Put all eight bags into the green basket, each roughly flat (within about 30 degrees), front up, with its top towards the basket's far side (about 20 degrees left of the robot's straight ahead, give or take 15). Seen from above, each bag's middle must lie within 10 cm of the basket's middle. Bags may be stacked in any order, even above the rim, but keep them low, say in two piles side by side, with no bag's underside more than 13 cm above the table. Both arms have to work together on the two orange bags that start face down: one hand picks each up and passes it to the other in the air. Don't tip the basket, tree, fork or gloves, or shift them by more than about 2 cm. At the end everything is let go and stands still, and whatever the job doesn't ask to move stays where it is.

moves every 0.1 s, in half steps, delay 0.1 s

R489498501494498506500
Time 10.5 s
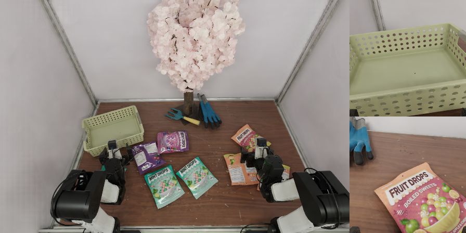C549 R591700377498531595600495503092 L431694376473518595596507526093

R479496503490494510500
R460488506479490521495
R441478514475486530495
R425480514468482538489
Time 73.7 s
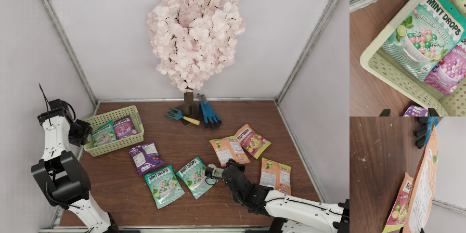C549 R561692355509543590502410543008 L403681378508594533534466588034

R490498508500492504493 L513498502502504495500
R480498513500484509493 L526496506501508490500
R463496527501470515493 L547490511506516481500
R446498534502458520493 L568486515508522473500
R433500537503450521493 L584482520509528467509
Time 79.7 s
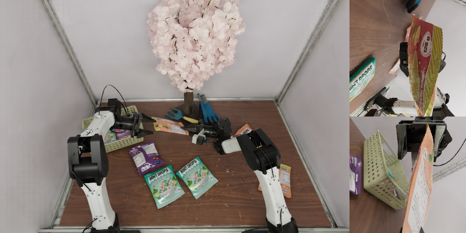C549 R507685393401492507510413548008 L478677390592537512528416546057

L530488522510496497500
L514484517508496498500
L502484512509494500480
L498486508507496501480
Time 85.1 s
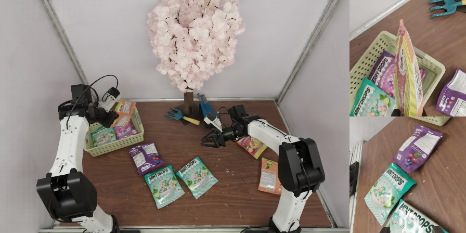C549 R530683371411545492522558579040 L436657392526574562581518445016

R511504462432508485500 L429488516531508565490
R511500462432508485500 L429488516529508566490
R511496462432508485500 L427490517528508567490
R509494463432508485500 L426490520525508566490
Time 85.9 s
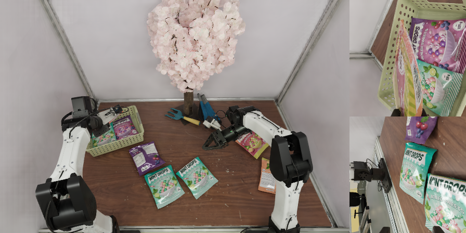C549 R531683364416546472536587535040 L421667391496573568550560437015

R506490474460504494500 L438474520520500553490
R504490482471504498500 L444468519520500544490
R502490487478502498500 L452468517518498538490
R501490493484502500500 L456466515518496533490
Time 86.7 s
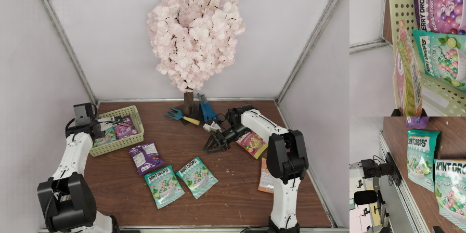C549 R532683360418545465540589520040 L413672392479569569523572435015

R499494498494502501500 L469466510515494519490
R500494500 L474464510516492516490
R498496501 L476462511516492512490
L478462510516492509490
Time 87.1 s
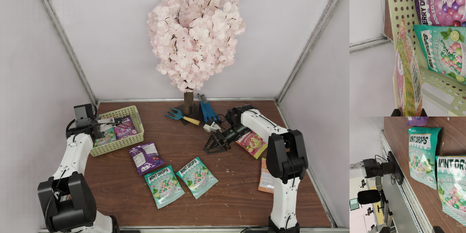C549 R532682360418544464541590517040 L411673392476568569519573435015

L481462511516492507490
L481462511516492507490
L484466509515492506490
L488472507512494505490
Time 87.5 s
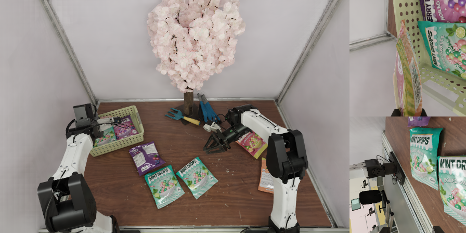C549 R532682360417543464540590516040 L410671393473565571518576437015

L493482504508496502490
L496496502
hold
L502506499
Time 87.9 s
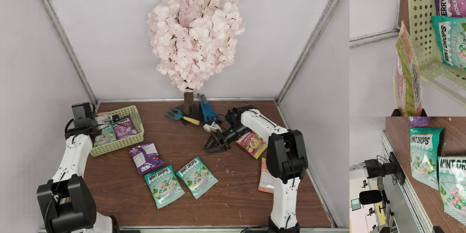C549 R532682360417543464540590516040 L408667394470561573517579441015

L502506499
L502504499
L502504499
L502504499
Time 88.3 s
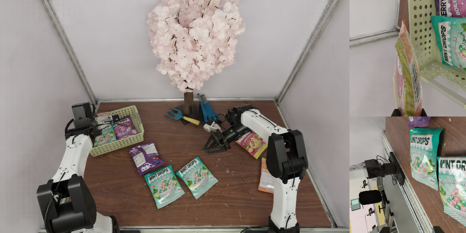C549 R532682360417543464540590516040 L408667394470561573518579441015

L502504499
L502504499
L502504499
R504512500 L501516502499504503490
R508524502 L500528504501508506490
R514548504 L498550508502510508490
R519570501 L496556514505510509490
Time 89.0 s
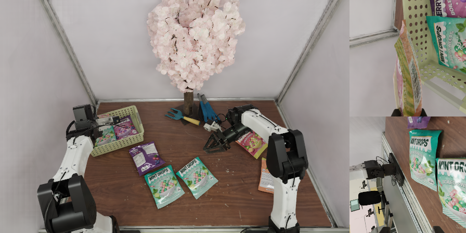C549 R533683361417543465540590517040 L408671393470562573517578440015

R521582500 L497558520507510508490
R522584502 L498562526507508508490
R521582505506496499500 L498564526506506506490
R523582504506494499500 L497564524506506503490
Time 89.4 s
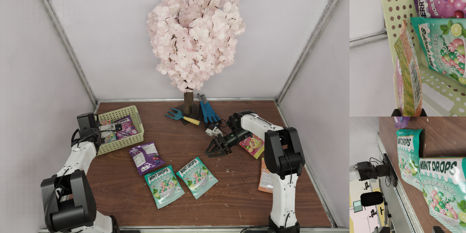C549 R536694362416542465540591513040 L408682393470562573514578440015

R521584500506494499500 L498550522506506503490
R520586498505494497500 L498538522506506503490
R514588492504494495500 L501520518504504503520
R507586492507494496500 L502518512498504501520
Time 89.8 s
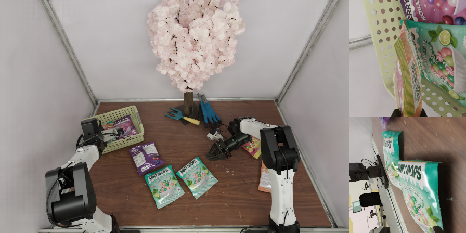C549 R538707363416541465539591513040 L407690395470560575514580442018

R498570488507494496500 L504520503484504495516
R493556488507494496500 L507526496470504491500
R481536483504494495500 L510528492456504486500
R471524480502496495500 L512532484445504480500
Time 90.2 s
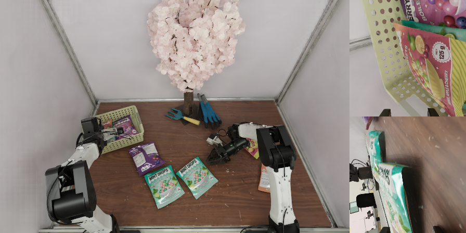C549 R538714363415541466539591515040 L407689396471563572514578439034

R460522472502494495500 L516548471436504476500
R452522467504492491500 L520564457428504473500
R451520465505492488500 L523570446425504471500
R453522469507492487500 L525568443425504471500
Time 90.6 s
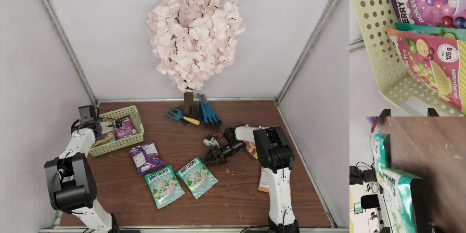C549 R533714361414538466535593513039 L407688398476577559519563425034

R460522472506494485500 L525558441435502474500
R464522476504494486500 L525550443445502478500
R479520482504496486500 L526516435458502482500
R487518484504496486500 L528482434469502485500
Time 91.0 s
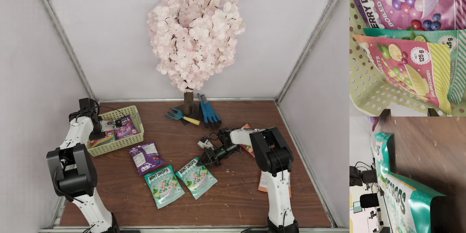C549 R526714358414538465535593513039 L408692395483590540523543413034

R494518485506496485500 L525478445477502487500
R497512486507494487460 L525456445484502491500
R497506486507494487460 L525436445487502493500
R497498486506494490482 L522444453489502492500
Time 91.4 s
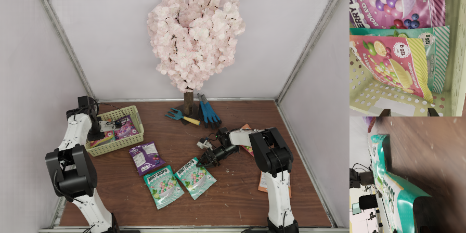C549 R526715358415540466538591513014 L410687389486593533524536410034

R498488488505494493487 L520462462490502494500
R498482488505496493487 L518490467487502493500
R498470488505496493487 L517506472484502493500
R498460488505496493490 L514506476487504493500
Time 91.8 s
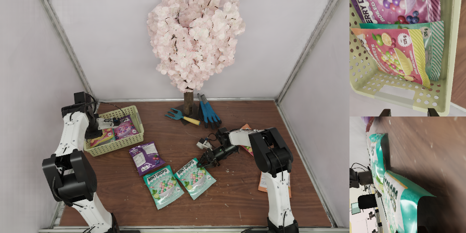C549 R526715358415541466538591514014 L411681387485593534525536410034

R498434488504496495490 L514506481489504492500
R496416489503496496490 L514506483490504494500
R493410492 L514506483490504494500
R492410493505496502490 L512504484491504496500
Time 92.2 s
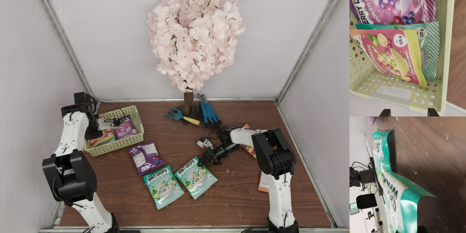C549 R526710357417543465541590514014 L411681386486594532525535410034

R492422490 L510504490494502497500
R495432487 L508506493495502498500
R493438488 L503506496
R494442489
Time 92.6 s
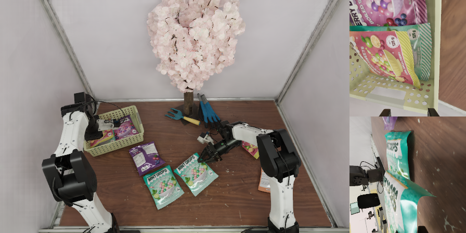C549 R526702358417543465541590514014 L412681384488595529525531408034

R492444490505496502490
R492446490505496502490 L499502503
R492446490505496502490 L499502503
R492452490505496502490 L499502503
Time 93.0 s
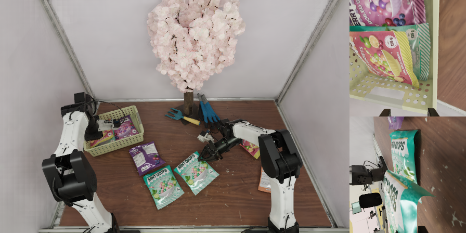C549 R526699358417543465541590513014 L412681384488595529525531408034

R492454490506496503490 L499504503
R492456490506496503490 L499504503
R492458490508496502490
R493458492509496504490
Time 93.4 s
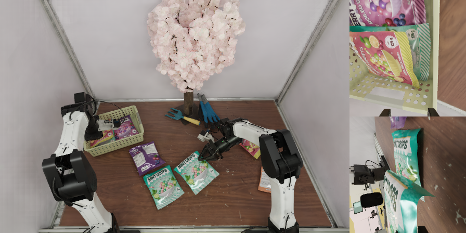C549 R526698357417543464542590512014 L412681384488595529525531408034

R492460493509496504490
R492462493509496504490
R492462493509496504490
R492462493509496504490
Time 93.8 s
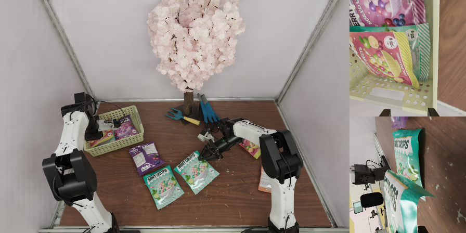C549 R526697357417543464541590512014 L412681384488595528525531408034

R492466493509496504490
R495478496506498503490
R498494496
R499504498
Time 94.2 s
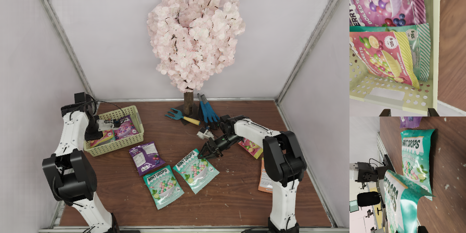C549 R525692357417543465540590517014 L412681384488595529525531408034

R500506500
R500506500
R500506500
R500506500
R499506498
R499506498
R501506497
R501504497
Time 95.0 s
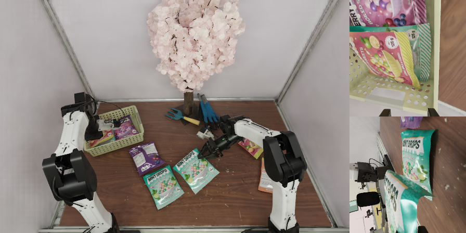C549 R525692357417543465540590517014 L412681384488595529525531408034

hold
hold
hold
R493500508497506499490 L511500496506504499500
R488498516496512500490 L524500494512510498500
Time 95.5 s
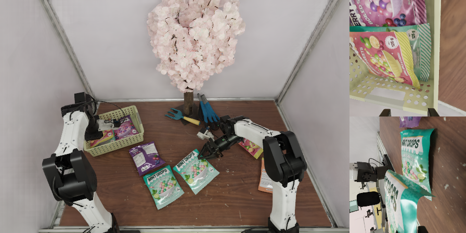C549 R525693357417543465540590516014 L412681384488595529525531408034

R476494531494524501490 L547500486525518495500
R467486543495534503490 L567490481536524494500
R459474554497540504490 L579478486546528493510
R455464568501544506490 L582470496553530493510
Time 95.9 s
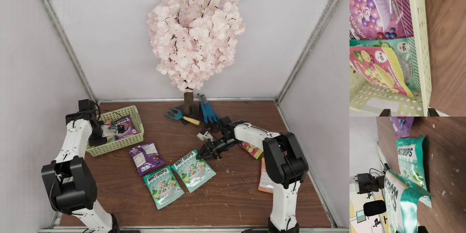C549 R523695358414543471543590506014 L418684380491593536518537409036

R450462580504550507490 L581476501555532492511
R448466588503554505490 L581480501552532492506
R446468596504560503490 L579478502552532492509
R444464606506564503490 L582474503554532491507
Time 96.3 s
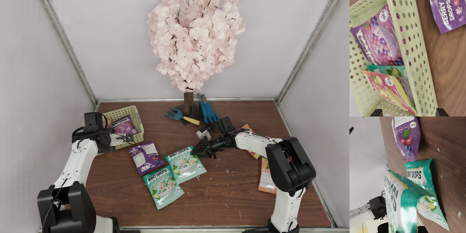C549 R516695365410541489543590489014 L432684377502582558505558418051

R447458611508568502490 L582472500555532492510
R449452615509570504490 L584470499557532491506
R451448618510572506490 L582468500557532491508
R453450617510574506490 L581468499557532491506
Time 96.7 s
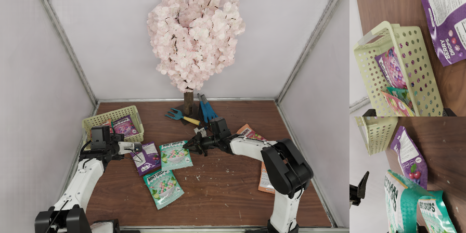C549 R507694374411544510540588474014 L445684374514567573495574433062

R456454620510574506490 L580466497557532491500
R457454624510576506490 L582464496556532490500
R471458609513560507490 L557462500545522491500
R478458601515556506490 L551460502544520492500
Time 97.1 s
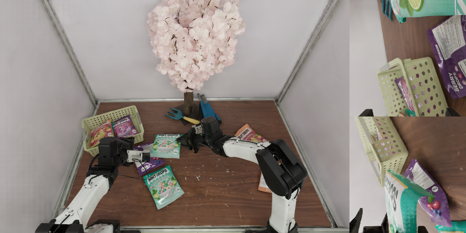C549 R501693382416546529534586462014 L455685372526553581489585448066

R485458593515550506490 L547460499542518493500
R481456590516548507490 L549468494539520492500
R485458577516540507490 L537470493531516494500
R492460564517532506490 L529466495529514495500
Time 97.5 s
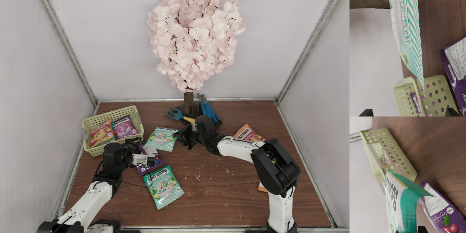C549 R497692389423548543528585455014 L463683372535540585487592463066

R497462557517526506490 L527470494527512494500
R496460555519522506490 L526480490524512494500
R495460553520520507490 L525486488520510496500
R493460550520518507490 L525486491520510496500
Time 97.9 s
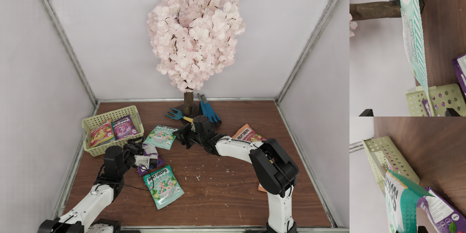C549 R497692391425548546526585453014 L466681371540532586486595472066

R494460547517516506490 L523486492519510497500
R494458547520516507490 L517486493516508496500
R493458545520516507490 L516486491516508496500
R495460544520514507490 L511488491513506495500
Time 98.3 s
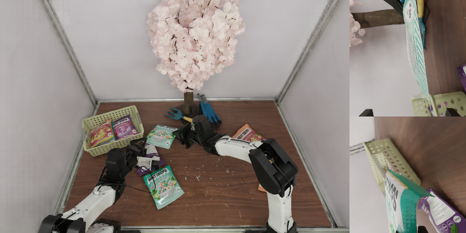C549 R497692391426548547525584453014 L469681371543527586486596477066

R495460541518512508490 L509492491510504497500
R498464533517510506490 L504494491508504498500
R498474522512508505490 L502494492505504497500
R500484512506504503490 L502496492505502497500
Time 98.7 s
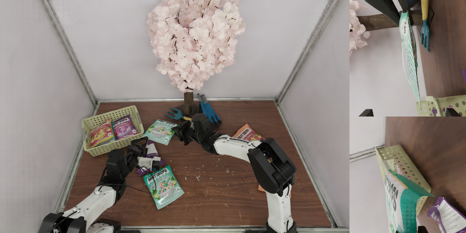C549 R497688396428543554521588458014 L470680371544524586486597480066

R500494504 L501496493
L501496493
L500494496
L501492497
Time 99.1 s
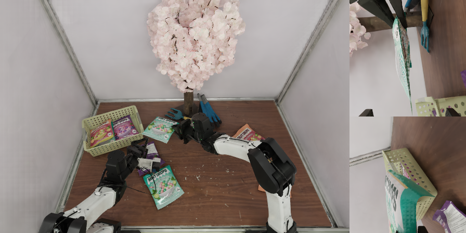C549 R497687397428542555520589459014 L470680370545523586486597481066

L500492500
hold
hold
hold
